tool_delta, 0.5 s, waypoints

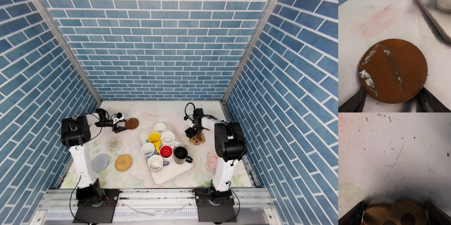R 177 787 458, -17 96 22, 79 0 61, 86. L -341 788 526, 79 55 26, 30 2 -95, 79. Camera 801, 1 77 64, 100 -1 0

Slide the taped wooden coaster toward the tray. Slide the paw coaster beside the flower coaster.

R453500488500496502500 L520505564502496492499
